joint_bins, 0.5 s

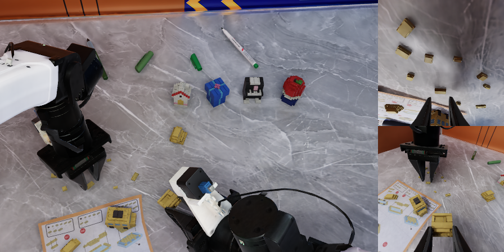R joints 56 91 27 38 5 3, 238 18 86, 58 70 -42, 77 -64 0, 26. L joints -18 117 83 -65 11 -61, 314 175 29, -21 -11 -97, 70 -71 -7, 23. Camera -13 17 703, 54 -2 -84, -1 -100 2

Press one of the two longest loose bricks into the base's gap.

128 128 128 128 128 128 0 129 131 124 135 128 129 66
